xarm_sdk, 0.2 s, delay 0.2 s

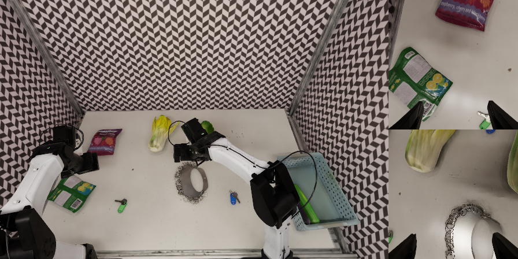R 382 -11 119, 36 37 -86, 22 -92 -31, 89. L 319 373 137, 34 10 -94, 29 -96 0, 82. Camera -109 -48 883, 64 0 -77, -1 -100 -1
right.set_servo_cartesian([382.3, -11.1, 119.2, -160.2, -24.4, 5.1])
right.set_gripper_position(814)
left.set_servo_cartesian([318.9, 373.0, 137.3, -179.9, -20.8, 16.6])
left.set_gripper_position(744)

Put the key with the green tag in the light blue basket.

right.set_servo_cartesian([358.5, 26.9, 119.7, -163.0, -30.3, 2.5])
right.set_gripper_position(828)
left.set_servo_cartesian([327.0, 378.9, 141.0, -180.0, -21.1, 16.6])
left.set_gripper_position(746)
